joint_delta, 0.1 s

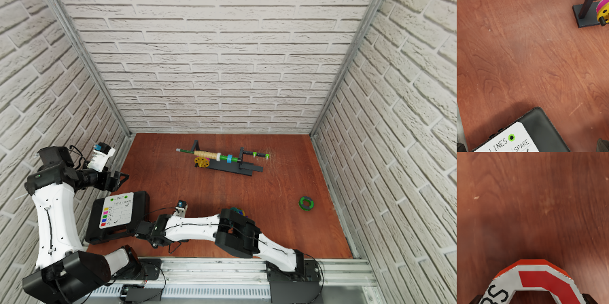R joints 81 135 110 -61 26 90, 151 146 39, 43 -2 -90, -17 -98 -6, 66. L joints 32 67 74 -67 32 43, 271 363 276, 63 -23 -74, -35 -94 -1, 92. Camera -112 -58 881, 63 0 -78, 1 -100 0

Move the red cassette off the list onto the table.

R504514497486522510493 L500500500500500500501
